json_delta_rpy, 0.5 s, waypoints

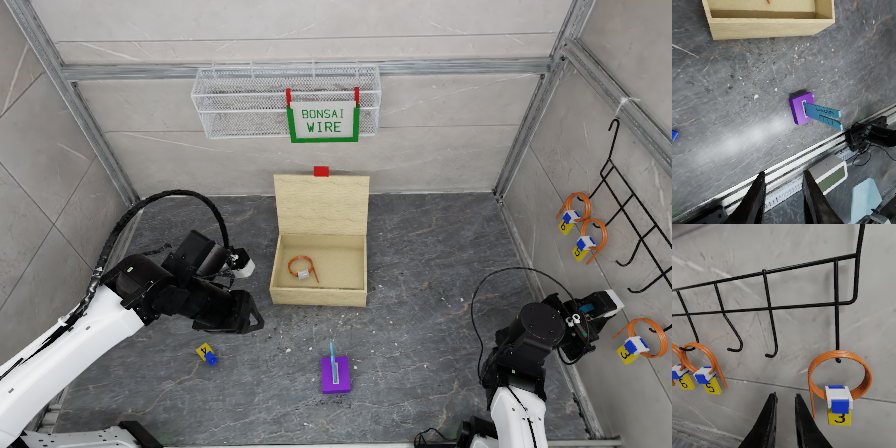R 189 -522 269, 30 -95 6, -95 -30 -12, 17. L 201 100 224, 14 -46 -88, -22 -88 43, 29. Camera -129 -58 885, 65 0 -76, -1 -100 -1

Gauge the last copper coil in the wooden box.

{"right": {"position": {"x": 70.6, "y": 142.8, "z": -49.6}, "rotation": {"roll": 17.4, "pitch": 20.2, "yaw": 27.5}}, "left": {"grip": 0.31}}
